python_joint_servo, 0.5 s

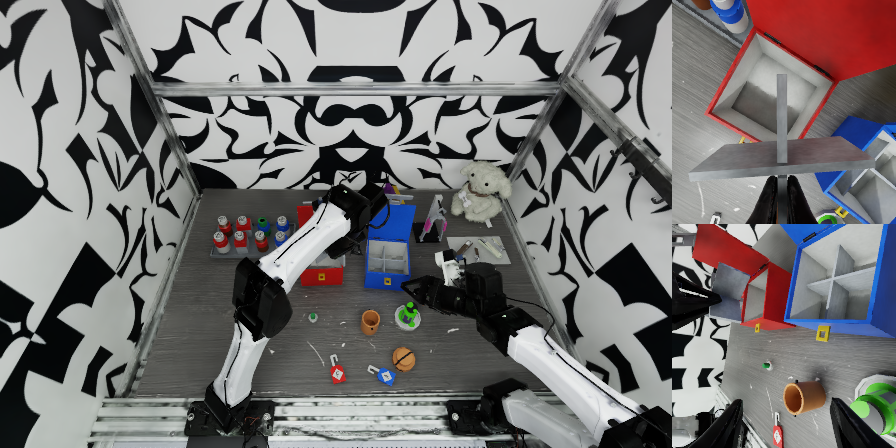R joints 17 55 30 -9 -31 44, 256 -130 159, 51 70 -50, 12 -63 -77, 62. L joints -40 124 128 -86 -19 -74, 365 58 183, 29 16 -94, 56 -83 4, 6. Camera -128 72 892, 63 -1 -78, -1 -100 1
right.servo_j([0.302, 0.967, 0.520, -0.164, -0.540, 0.760])
right.gripper.move(0.062)
left.servo_j([-0.705, 2.165, 2.242, -1.494, -0.324, -1.299])
left.gripper.move(0.006)

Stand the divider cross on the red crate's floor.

right.servo_j([0.301, 0.967, 0.520, -0.164, -0.539, 0.760])
left.servo_j([-0.634, 2.205, 2.178, -1.452, -0.352, -1.392])
left.gripper.move(0.002)
